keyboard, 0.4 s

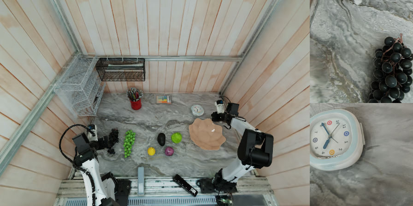R 432 809 535, -17 73 66, 98 14 11, 0. L -343 759 323, -12 71 70, 98 -1 18, 91. Camera 910, 0 78 63, 100 0 0

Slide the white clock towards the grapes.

R> f1 w15 i1 q3 l3
